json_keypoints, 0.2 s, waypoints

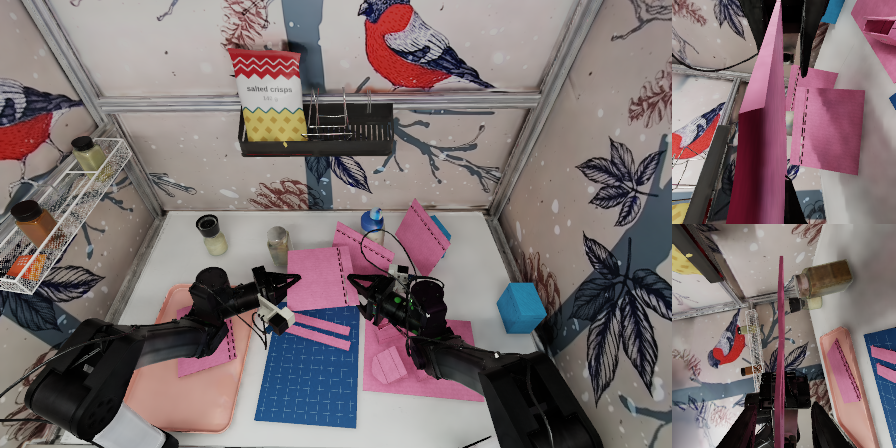R 340 -71 197, 55 83 -9, -18 1 -98, 41. L 352 60 195, 47 -88 -7, -15 0 -99, 3. Camera -86 -64 875, 67 4 -74, 4 -100 -2
{"right": {"points": [274.7, -170.8, 207.5, 345.8, -71.4, 226.7, 335.1, -70.7, 166.9]}, "left": {"points": [295.4, 165.8, 203.7, 350.3, 60.3, 184.2, 353.8, 60.4, 206.5]}}

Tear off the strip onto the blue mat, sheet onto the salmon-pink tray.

{"right": {"points": [288.7, -170.7, 206.1, 356.2, -68.9, 227.3, 346.8, -68.9, 166.0]}, "left": {"points": [295.4, 165.8, 203.7, 350.5, 60.3, 185.5, 353.5, 60.4, 205.2]}}
